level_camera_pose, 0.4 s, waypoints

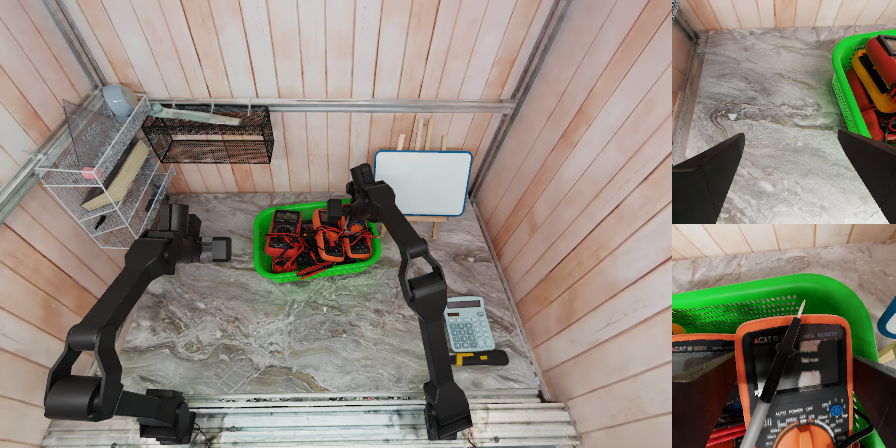R 48 792 669, -25 85 46, 97 22 12, 85. L -353 723 499, -2 80 61, 100 1 1, 85. Camera 907, 0 78 63, 100 0 0
R512698417475585546597522512085 L412681375498580561600501501085

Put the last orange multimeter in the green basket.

R512691417474584548597523513086 L412681375498580561600501501086
